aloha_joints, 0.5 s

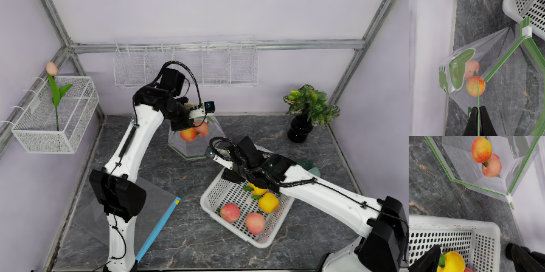R joints 47 89 76 -34 22 -35, 338 -37 211, 70 20 -68, 70 -38 61, 85. L joints -21 119 135 -72 10 66, 458 104 275, 45 -37 -82, -89 -11 -44, 1. Camera -113 62 872, 64 -1 -77, -1 -100 0
[-0.363, 2.073, 2.361, -1.260, 0.172, 1.150, 0.01, 0.821, 1.562, 1.333, -0.587, 0.382, -0.607, 0.94]

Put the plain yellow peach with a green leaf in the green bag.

[-0.364, 2.071, 2.361, -1.259, 0.171, 1.152, 0.00, 0.519, 1.571, 1.426, -1.196, 0.096, -0.487, 0.95]
